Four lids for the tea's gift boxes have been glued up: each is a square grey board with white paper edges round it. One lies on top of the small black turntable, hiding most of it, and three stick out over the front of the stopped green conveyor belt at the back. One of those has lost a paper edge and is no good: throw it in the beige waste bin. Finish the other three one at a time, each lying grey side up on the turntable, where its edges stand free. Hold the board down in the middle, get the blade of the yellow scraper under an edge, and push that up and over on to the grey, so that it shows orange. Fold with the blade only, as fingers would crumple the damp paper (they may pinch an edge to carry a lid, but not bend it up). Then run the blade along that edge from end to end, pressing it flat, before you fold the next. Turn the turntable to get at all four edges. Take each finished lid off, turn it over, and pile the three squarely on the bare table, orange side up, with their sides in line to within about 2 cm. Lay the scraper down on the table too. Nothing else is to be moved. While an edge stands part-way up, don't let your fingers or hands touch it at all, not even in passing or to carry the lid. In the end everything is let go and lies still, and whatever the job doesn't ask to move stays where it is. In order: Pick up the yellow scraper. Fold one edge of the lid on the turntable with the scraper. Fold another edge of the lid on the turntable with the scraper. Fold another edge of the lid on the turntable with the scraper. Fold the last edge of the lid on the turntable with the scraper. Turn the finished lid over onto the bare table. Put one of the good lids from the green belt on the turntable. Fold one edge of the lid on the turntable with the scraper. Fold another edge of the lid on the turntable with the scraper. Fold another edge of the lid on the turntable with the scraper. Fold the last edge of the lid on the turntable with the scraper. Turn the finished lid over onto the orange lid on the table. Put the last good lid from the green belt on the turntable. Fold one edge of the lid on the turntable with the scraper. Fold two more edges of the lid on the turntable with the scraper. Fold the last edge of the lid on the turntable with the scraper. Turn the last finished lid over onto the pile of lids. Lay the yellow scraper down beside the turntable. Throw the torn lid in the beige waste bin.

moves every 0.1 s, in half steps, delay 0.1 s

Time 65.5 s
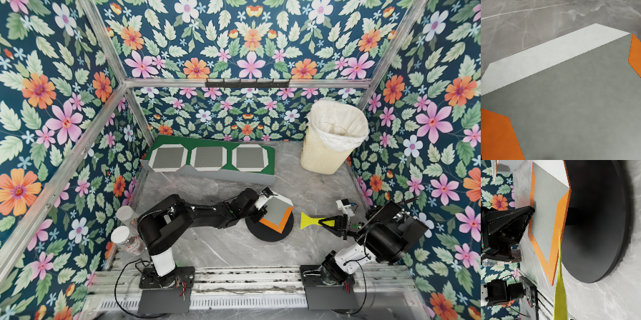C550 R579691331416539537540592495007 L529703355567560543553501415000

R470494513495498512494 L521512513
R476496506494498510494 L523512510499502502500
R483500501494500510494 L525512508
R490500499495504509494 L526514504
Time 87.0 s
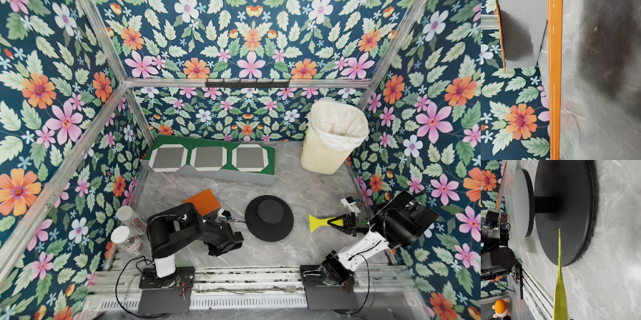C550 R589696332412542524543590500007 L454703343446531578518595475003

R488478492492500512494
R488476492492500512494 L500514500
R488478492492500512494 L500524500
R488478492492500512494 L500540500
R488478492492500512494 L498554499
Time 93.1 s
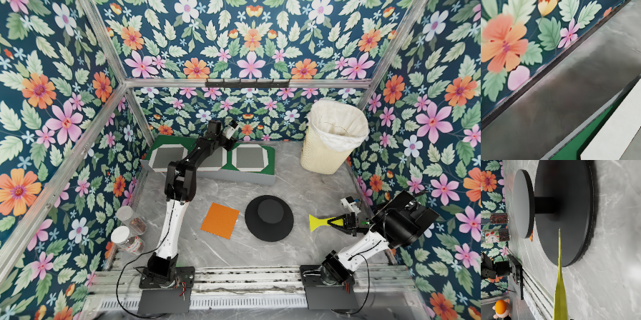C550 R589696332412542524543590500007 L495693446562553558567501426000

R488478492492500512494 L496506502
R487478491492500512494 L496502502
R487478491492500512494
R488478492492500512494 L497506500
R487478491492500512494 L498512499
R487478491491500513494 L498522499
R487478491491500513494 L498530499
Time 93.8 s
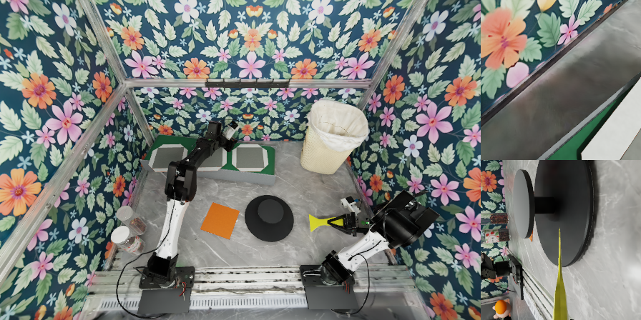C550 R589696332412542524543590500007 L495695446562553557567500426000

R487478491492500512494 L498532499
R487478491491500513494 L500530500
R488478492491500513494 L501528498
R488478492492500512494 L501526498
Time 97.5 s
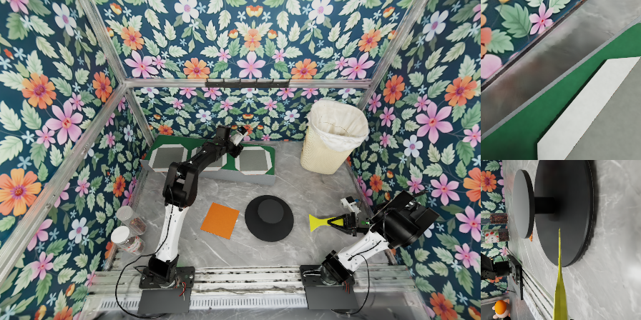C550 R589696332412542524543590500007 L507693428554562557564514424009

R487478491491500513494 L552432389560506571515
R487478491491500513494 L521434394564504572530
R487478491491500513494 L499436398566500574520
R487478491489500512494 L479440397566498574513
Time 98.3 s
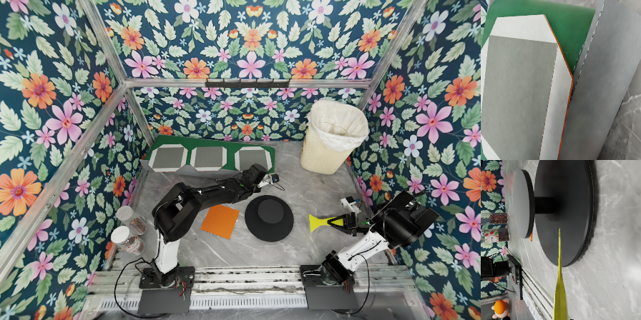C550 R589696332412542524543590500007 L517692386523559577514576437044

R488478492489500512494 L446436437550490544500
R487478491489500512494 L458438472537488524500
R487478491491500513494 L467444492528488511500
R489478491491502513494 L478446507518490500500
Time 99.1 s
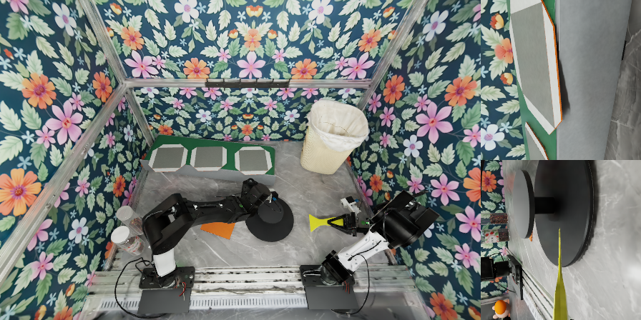C550 R589696332412542524543590500007 L511686376509545589493589456044

R487478491491500513494 L493478502504496495500
R487478491491500513494 L496494499
R487478491491500513494 L498506499
R487478491491500513494 L500508500
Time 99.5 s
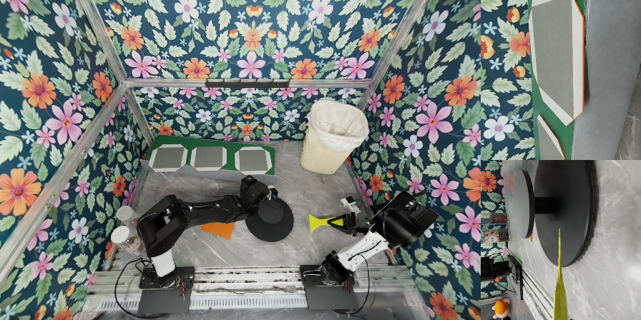C550 R589696332412542524543590500007 L510682376508542590495591458044

R487478491491500513494 L500508500
R487478491491500513494 L500508500
R487478491491500513494 L501508498
R487478491491500513494 L501508498
R487478491491500513494 L501506498
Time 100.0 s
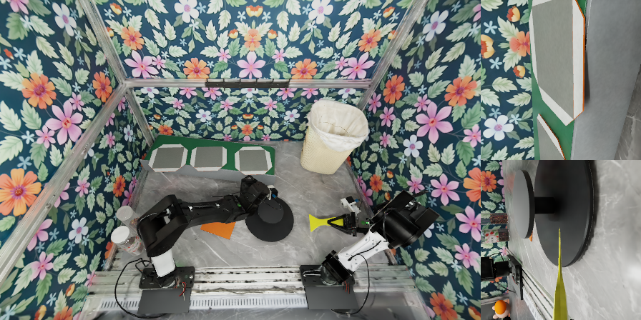C550 R589696332412542524543590500007 L510682376508542590496591458044

R487478491491500513494 L500506500
R487478491491500513494 L500508500
R487478491491500513494 L505500510508502497500
R487478491491500513494 L510492519518502492500
R487478491491500513494 L510500528525500490500
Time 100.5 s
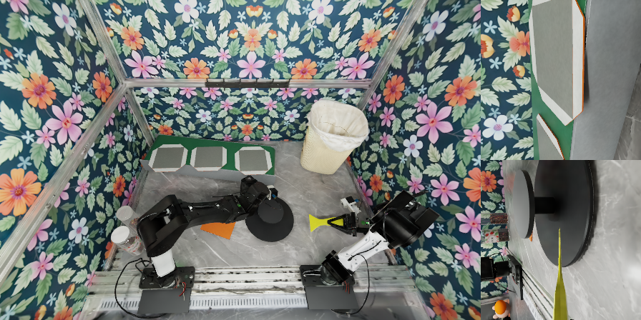C550 R589696332412542524543590500007 L510683376509540591497592460044

R488478492491500513494 L508506533528500490500
R487478491491500513494 L501514538529498491500
R487478491491500513494 L494514540531496492500
R487478491491500513494 L494510540531496492500
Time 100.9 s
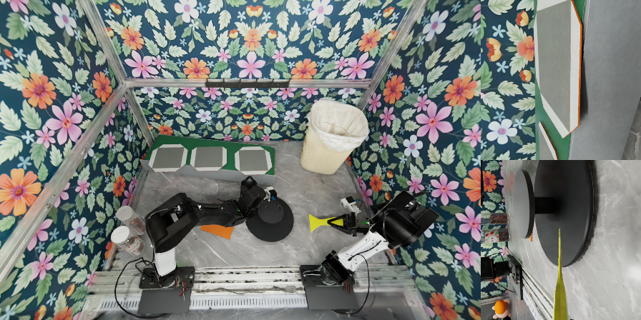C550 R589696332412542524543590500007 L510689380511531594499595469044

R487478491491500513494 L494506540532496494500
R488478492491500513494 L494498543535498493500
R488478492491500513494 L496494544535498493500
R488478492489500512494 L497496546534498495500
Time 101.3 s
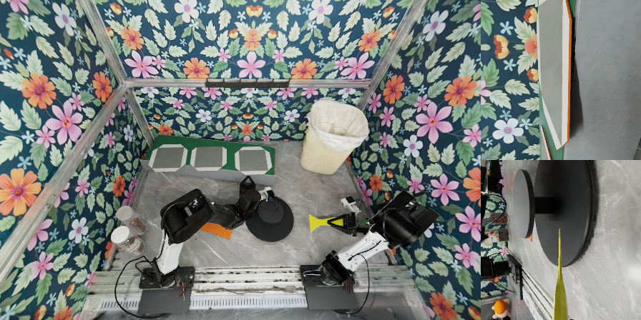C550 R589696332412542524543590500007 L509695385510520597499598480044

R488478492489500512494 L499498547531500498500
R489478491489500512494 L502502549523500499500
R489478491489502512494 L509500553517502499500
R489478491489502512494 L512488550512502495500
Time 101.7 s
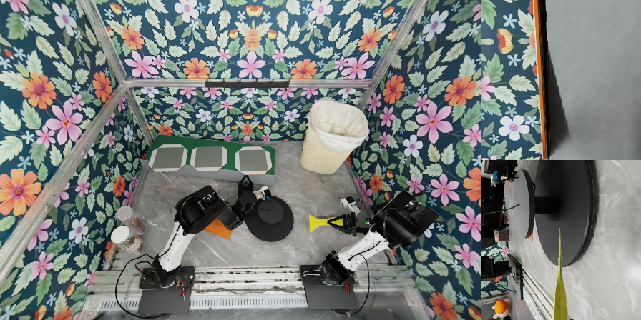C550 R589696332412542524543590500007 L507700390507513599496599487044

R487478491489500512494 L513488543510502495500
R487478491489500512494 L510490528505502497500
R488478492489500512494 L510492516504504498500
R489478491492500512494 L511494509504504498500
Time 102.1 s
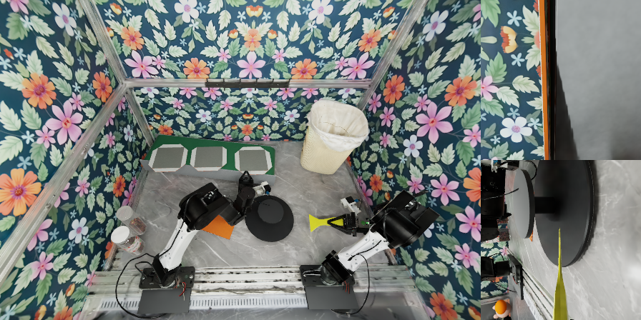C550 R589696332412542524543590500007 L507699396506511599498599489044

R489478491492500512494 L509494508
R488478492492500512494 L509494508
R487478491492500512494 L509494508
R487478491492500512494 L506494508
R488478492492500512494 L505494507
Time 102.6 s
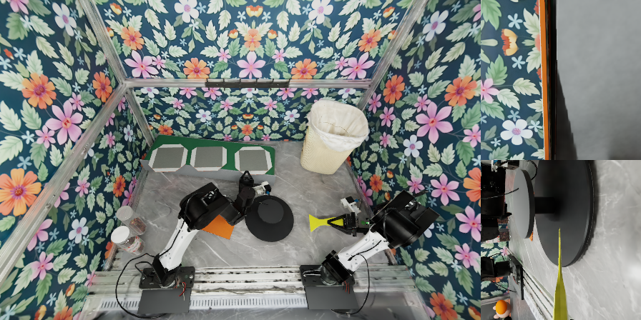C550 R589696332412542524543590500007 L508699396507510599498599490044

R487478491492500512494 L502494504
R487478491492500512494 L502496501
R488478492492500512494
R487478491492500512494
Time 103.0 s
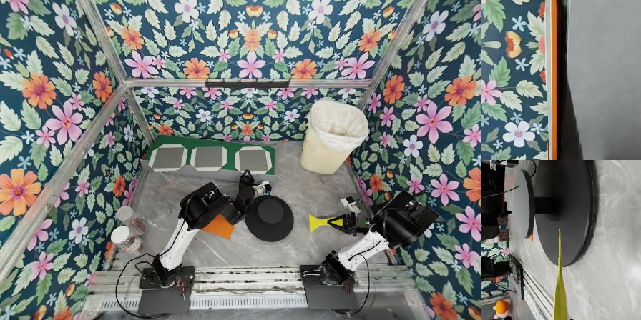C550 R589696332412542524543590500007 L508698397508509599499600491044

R488478492492500512494
R487478491492500512494
R487478491492500512494 L500502500499500502460
R488478492492500512494 L500502500500500500460
R487478491492500512494 L500502500500500500476
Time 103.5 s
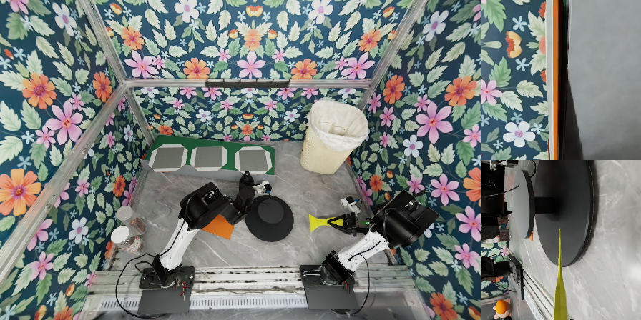C550 R589696332412542524543590500007 L509698397508509599499600491002

R487478491492500512494
R488478492492500512494
R488478492491500513494
R488478492489500512494 L500484500502500504499
R488478492489500512494 L498466499506500505499
R488478492489500512494 L498436499510500506499
R489478491489502512494 L498406499514500505499
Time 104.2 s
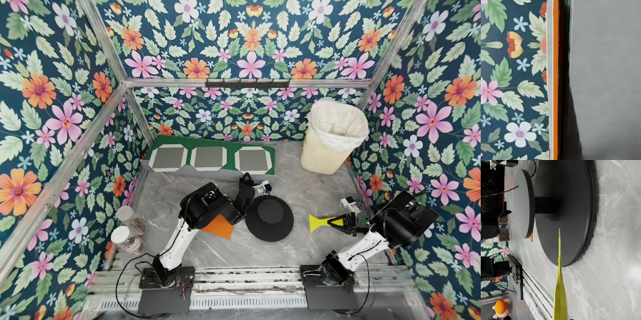C550 R589696332412542524543590500007 L509698397508508599497600492002

R489478491489502512494 L497380495516498500499
R488478492489500512494 L495366490518496495499
R487478491491500513494 L503384466514496491499
R488478492491500513494 L515410441506494490499
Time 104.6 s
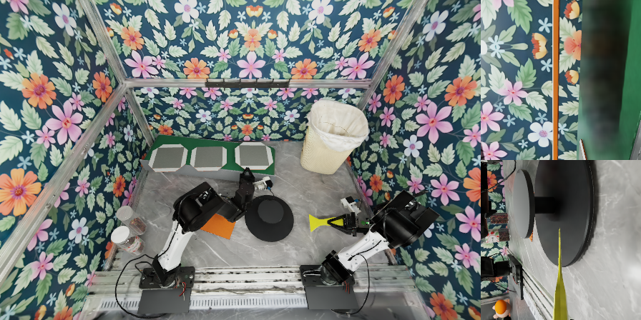C550 R589696332412542524543590500007 L508684397507502600496600499002

R489478491491502513494 L532452397496496489499
R487478491491500513494 L545484361489500491499
R487478491492500512494 L539502337487502491499
R488478492492500512494 L527508332488500492499
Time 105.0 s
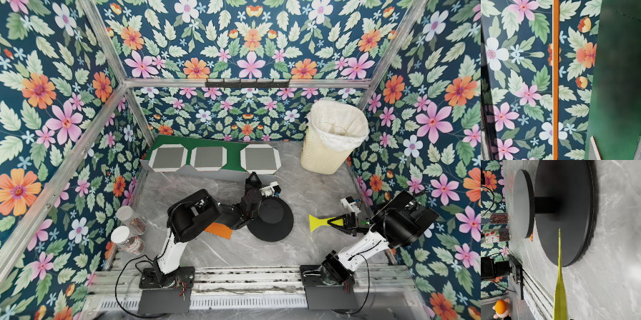C550 R589696332412542524543590500007 L519682378512505599497600495002

R487478491491500513494 L507504331491498492499
R487478491491500513494 L495500333495498490499
R487478491491500513494 L484502339499500489499
R487478491491500513494 L479504348501502487499
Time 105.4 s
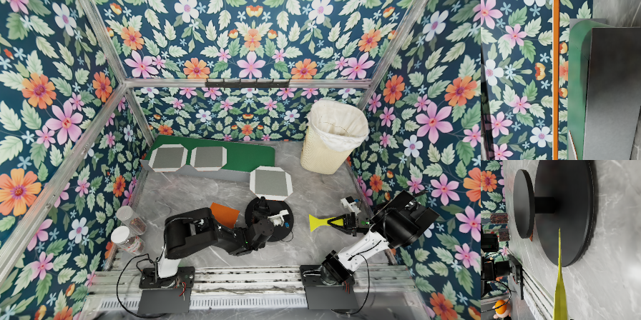C550 R589696332412542524543590500007 L525685349521509597496600491002

R487478491491500513494 L477516384502500486499
R487478491491500513494 L477522414500500484499
R487478491491500513494 L480536456500498484499
R487478491492500512494 L482554481501494487499
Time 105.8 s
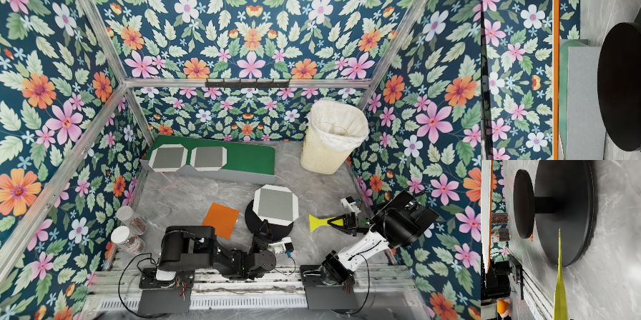C550 R589696332412542524543590500007 L526690331529509595499600491002

R487478491492500512494 L483564495501494496499
R487478491491500513494 L481554497501494496499
R487478491491500513494 L482532500501494496499
R488478492492500512494 L482520500503494497499
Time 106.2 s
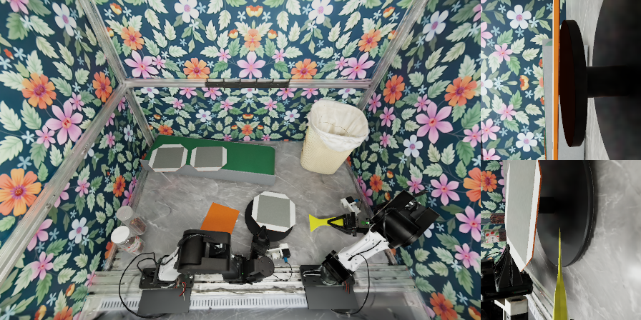C550 R589696332412542524543590500007 L525701331528510595495599491002

R487478491492500512494 L482510500501494498499
R487478491491500513494 L483504498501494498499
R487478491489500512494 L483500498501494498499
R487478491489500512494 L483498498501494498499
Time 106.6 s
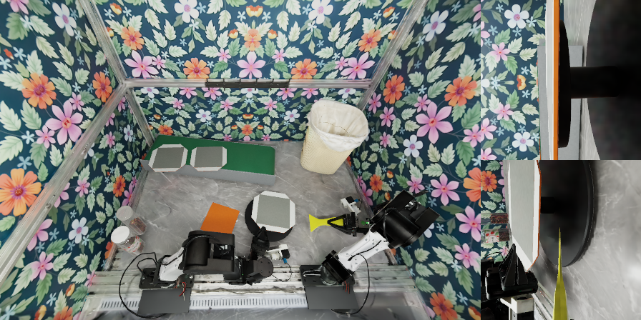C550 R589696332412542524543590500007 L525703331528510596496600491002

R488478492489500512494 L482498500501494498499
R488478492489500512494 L482498500501494498499
R488478492491500513494 L483498501503494500499
R489478491489502512494 L486498501
R489478491489502512494 L492498501
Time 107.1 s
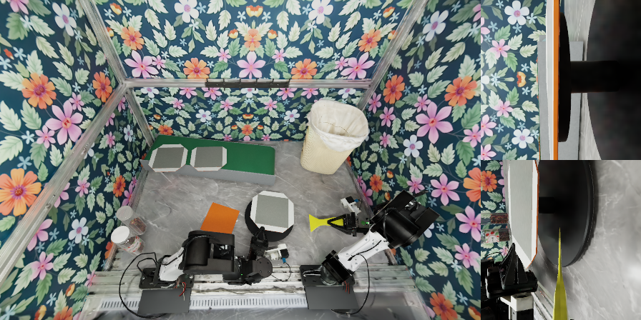C550 R589696332412542524543590500007 L523703331526509596498600492002

R488478492491500513494 L496500499
R487478491492500512494
R488478492492500512494
R488478492492500512494
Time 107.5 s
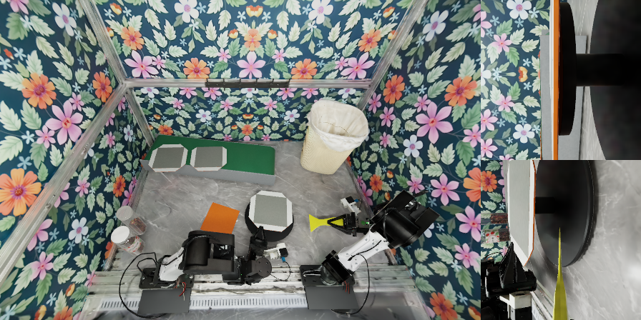C550 R589696332412542524543590500007 L522702332525508597498600492002

R487478491492500512494
R488478492492500512494 L501502498499502502529
R488478492492500512494 L501502498499500502529
R487478491492500512494 L501502498499502502520
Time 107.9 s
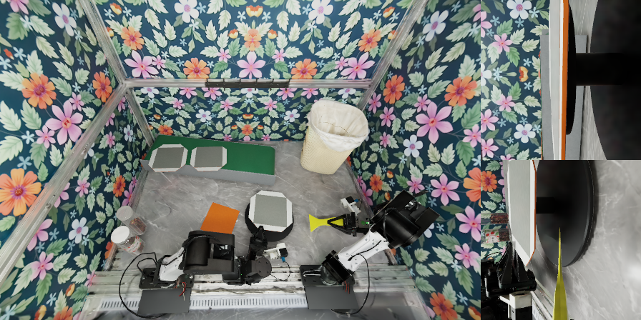C550 R589696332412542524543590500007 L522703332525508597497600492019

R488478492492500512494
R488478492492500512494
R488478492492500512494
R488478492492500512494 L502500489497502500500
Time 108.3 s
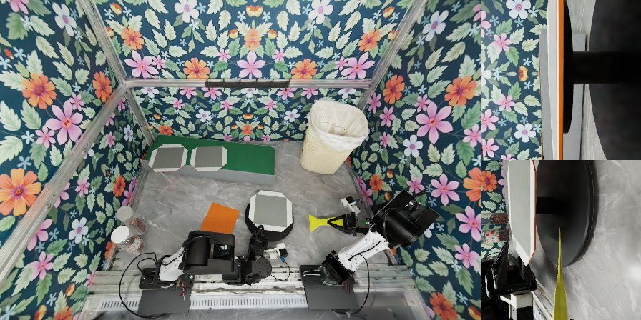C550 R589696332412542524543590500007 L522703332524508597496600492029

R488478492492500512494 L499498477494502500500
R488478492492500512494 L493492462493502499500
R488478492492500512494 L489484455491498498500
R487478491491500513494 L483472456487496499500
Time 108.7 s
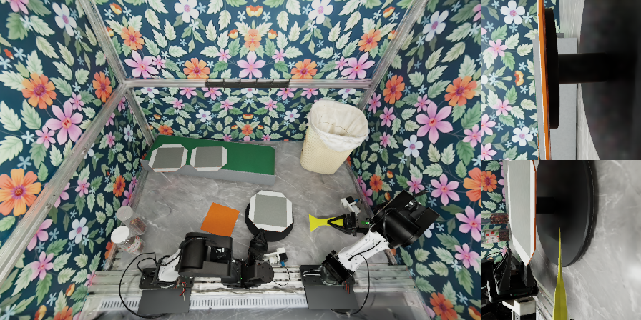C550 R589696332412542524543590500007 L522703326528512595495599489029

R488478492491500513494 L480466459486494501500
R488478492489500512494 L478446470483492504500
R488478492489500512494 L475434480482492508500
R489478491489500512494 L476432500473492506500
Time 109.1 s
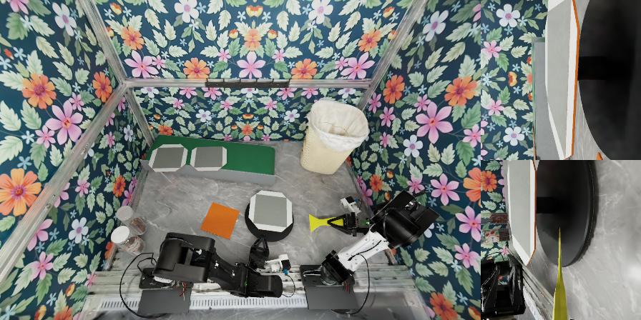C550 R589696332412542524543590500007 L523697320528518594498598481029

R489478491489502512494 L484436512463494500500
R478476494491502511494 L501456535448492484500
R469476496491504511494 L518472553435490467500
R453474499491508511494 L537488573426490448487
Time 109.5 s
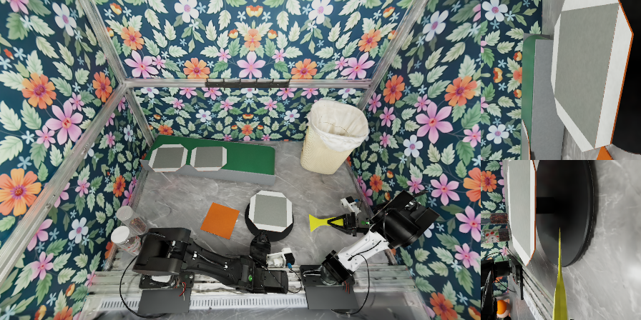C550 R589695332413542525543590500007 L523686323526537589507592461029

R442476505491510511494 L556496576420492433487
R443478514492512512494 L575492579421500417482
R450482523496514510494 L592482580424504404489
R461486532499512510494 L596470584434512394489
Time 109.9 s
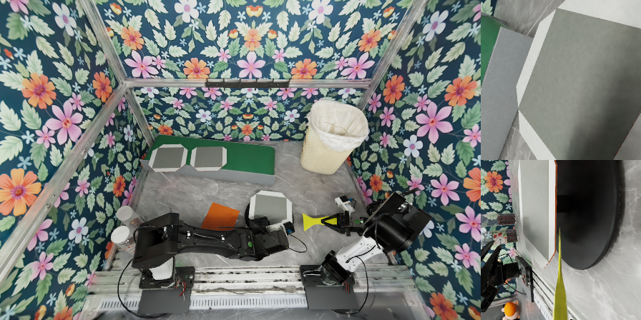C550 R580691332411539524539592496007 L527691339532559574537564433004

R469490539501510508494 L598458591441518385500
R480496541505510507494 L588464585453522393500
R487502539507510504494 L573478577461526405500
R498506533508510499494 L560498550473526431500
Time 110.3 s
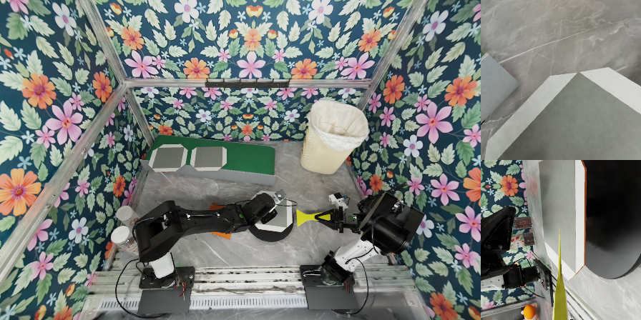C550 R575688335409534524533594492007 L534690354557556560558525422000

R504512525512506495494 L546506532481524452500
R508516521512506492494 L536502513489520470500
R508518518514504491494 L527502508495514482500
R508518518514504491494 L520496502499512489500
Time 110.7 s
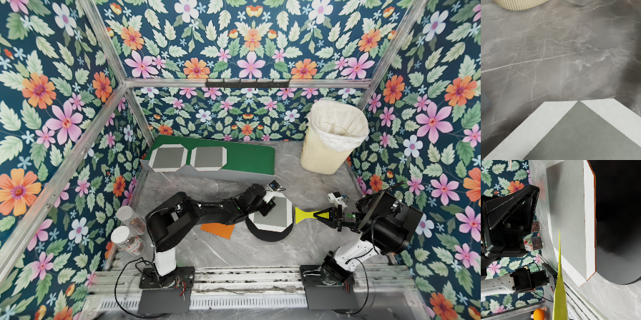C550 R574687336409532526530595489007 L538695360572550549555502417000

R508518518515502489494 L513492506502508491500
R510520516515502489494 L509486511504504493500
R510520516515500489494 L508484512504504493500
R509520514515500489494 L508486512504502493500
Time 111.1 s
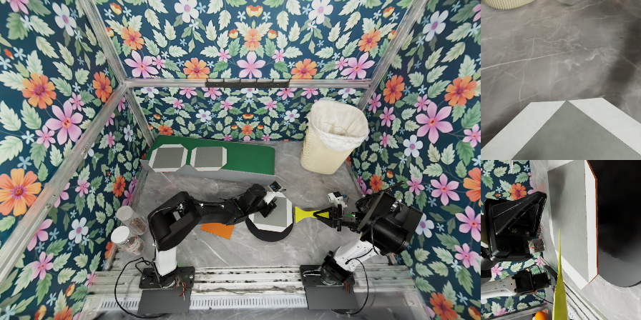C550 R573687337409532527530595489007 L539696359573550547554501416000

R509516511514500491494 L508486512504502493500
R508514509509500492494 L508488509505502494500
R506510505507500495494 L508488507504502495500
R505506504 L506488505
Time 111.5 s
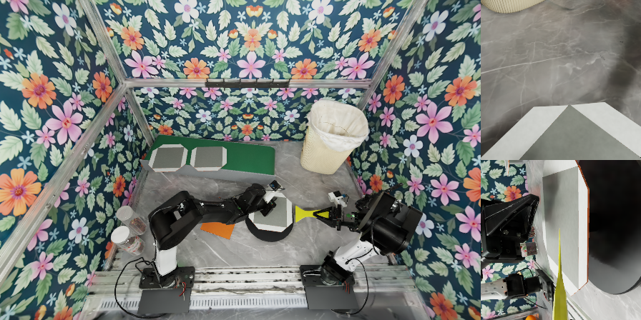C550 R574689338410534529534594494007 L540695360574548547553500415000

L505490504
L503494503
L503494503
hold
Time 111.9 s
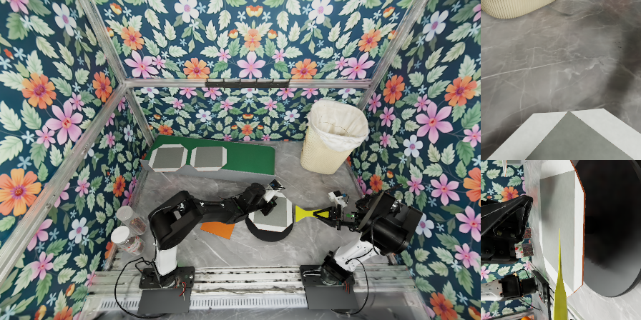C550 R575690338411534529534594495007 L540694361575547547553500415000

hold
hold
L498504499
L498504499
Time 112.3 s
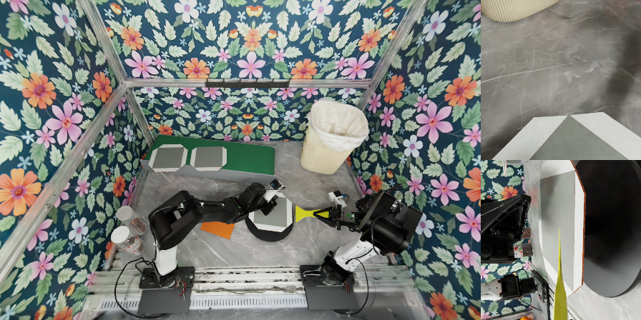C550 R575690338411534529535594495007 L540694361575546547553500415000

L498504499
L498504499
L498504499
L498504499
R509524505498498487494 L491518495496500507500
R519550514496496475494 L482532490491500513500
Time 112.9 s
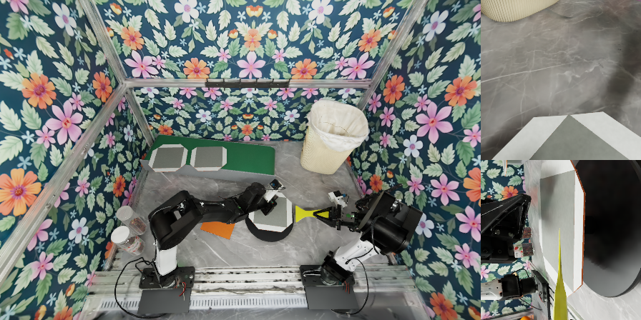C550 R575690339411534529534594495007 L540694361575547547553501415000

R524566521495496466494 L472554483486500522500
R523570525495494463494 L463570478482500530500
R508552531497496473494 L463572478482500530500
R492532536498498485494 L463570478483500528500
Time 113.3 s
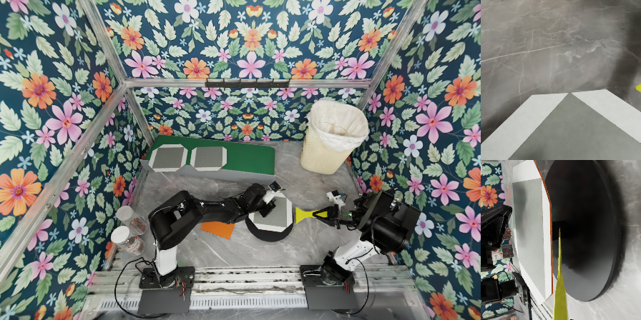C550 R576697342415545526545589494007 L537700359570556544552501415000

R481510528498498496494 L472552483487500521500
R476496521500498503494 L478536489491498513500
R478480510504500511494 L480530490492498512500
R479468500505500515494 L481530489492498512500
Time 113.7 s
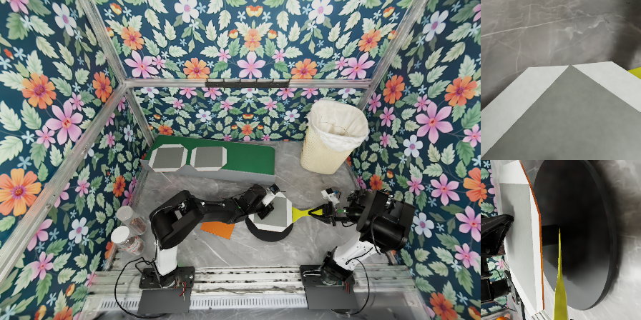C550 R572698344414545523545589494007 L536703358568559542552501415000

R483464498505502518494 L481530489492498512500
R481464497505502518494 L481530489492498512500
R483472507504504514494 L481530489492500512500
R485482514504504511494 L482530490492500512500
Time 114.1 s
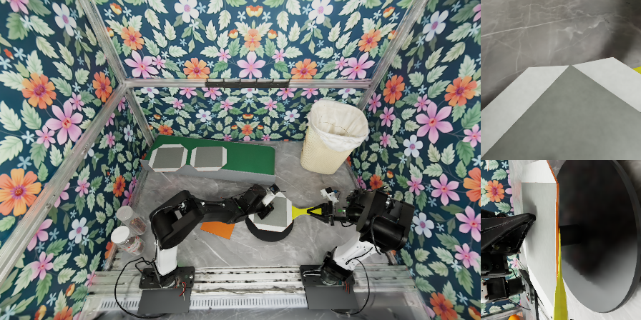C550 R570694344411538524538592495007 L536703358568559542552501415000

R483490522503504508494 L482530490492500512500
R484498531503504505494 L482528490492500509500
R484506536503504500494 L484526491492500509500
R487510539 L485526490494500510500
